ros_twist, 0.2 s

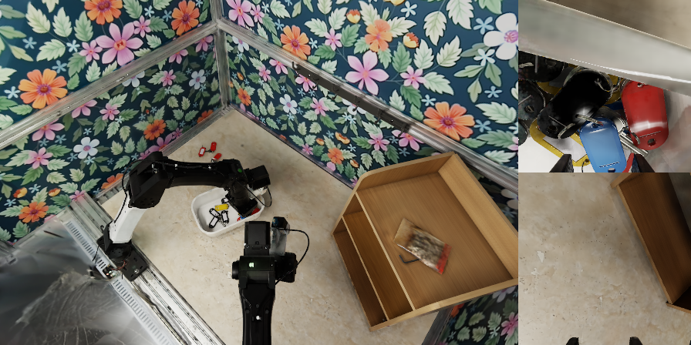R 292 -155 214, 55 -17 -82, 38 -82 43, 33. L 384 108 32, 4 -6 -100, -9 -99 6, 35. Camera 60 -259 1010, 41 37 -83, 67 -74 0

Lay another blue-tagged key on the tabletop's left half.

right_twist: {linear: {x: 0.000, y: 0.000, z: 0.000}, angular: {x: 0.00, y: 0.00, z: 0.00}}
right_gripper: {position: 0.034}
left_twist: {linear: {x: 0.002, y: 0.000, z: -0.017}, angular: {x: 0.00, y: 0.00, z: 0.00}}
left_gripper: {position: 0.035}
